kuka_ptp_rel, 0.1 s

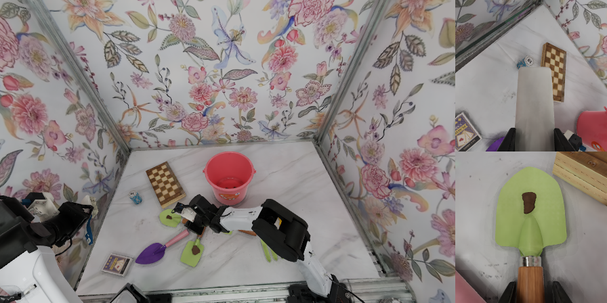R joints 56 126 78 3 -11 -10, 286 167 14, 24 68 -70, 94 -33 0, 33. L joints 47 60 77 -71 28 -11, 213 420 294, 71 7 -70, 55 -67 49, 33. Camera -58 -13 822, 68 -1 -73, -5 -100 -3

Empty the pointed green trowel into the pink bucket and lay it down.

R: PTP_REL {A1 0.02, A2 -0.05, A3 0.07, A4 -0.26, A5 0.12, A6 -0.08}
R: GRIP(27.7)
L: GRIP(0.0)
